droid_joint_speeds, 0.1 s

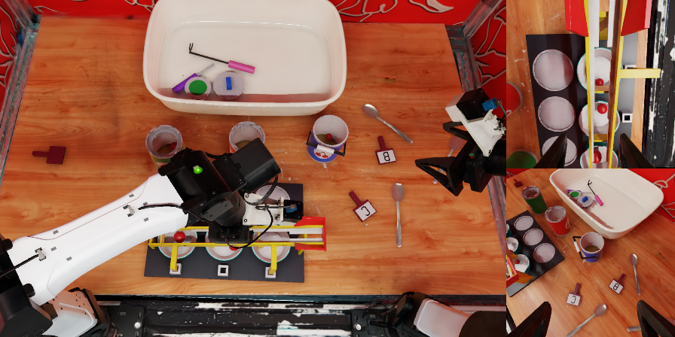R joints -26 77 80 -79 -48 -70, 278 -302 262, 49 59 -64, 76 -64 -2, 81. L joints -55 93 79 -64 8 36, 172 16 143, 2 -25 -97, -100 4 -3, 46. Camera -12 18 860, 38 -3 -93, 1 -100 3

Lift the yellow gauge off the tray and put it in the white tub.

[0.00, 0.00, 0.00, 0.00, 0.00, 0.00, 0.06, 0.00, 0.02, 0.02, 0.00, 0.04, 0.00, 0.47]
